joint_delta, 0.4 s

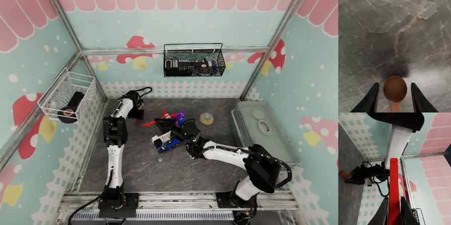R joints 51 93 55 41 -6 -84, 303 102 292, 54 84 5, 4 -9 100, 17. L joints -4 141 124 -62 3 13, 523 266 30, 19 -6 -98, -27 -96 1, 48. Camera -115 47 883, 63 -1 -78, -1 -100 0

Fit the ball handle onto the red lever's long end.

R500500501498500500489 L499512496508498505499
